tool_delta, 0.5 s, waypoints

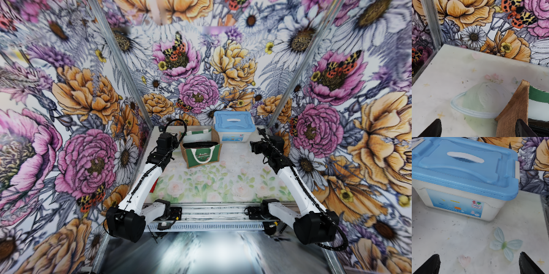R 326 624 498, -11 43 90, 97 -15 19, 71. L -232 603 499, -19 42 89, 97 -8 25, 67. Camera 882, 0 76 65, 100 0 0

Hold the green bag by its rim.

R531423476534478478485 L486552460534469490476
